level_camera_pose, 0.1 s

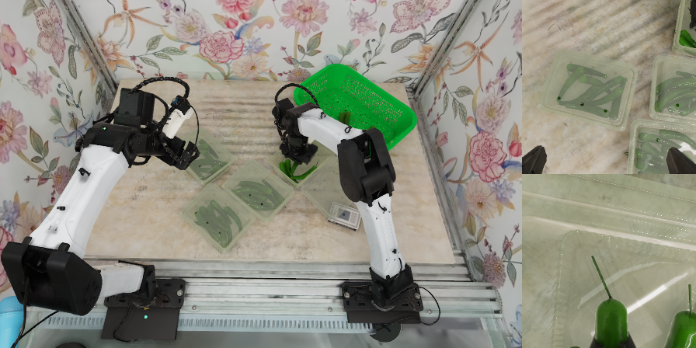R 132 865 562, 15 98 12, 81 -5 -59, 11. L -193 656 468, 33 80 51, 83 1 -56, 90. Camera 885, 1 86 51, 100 -1 0
R533716391515598512581495441011 L452664367533580551583501444090

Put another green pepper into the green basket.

R532710392513598516581499441011
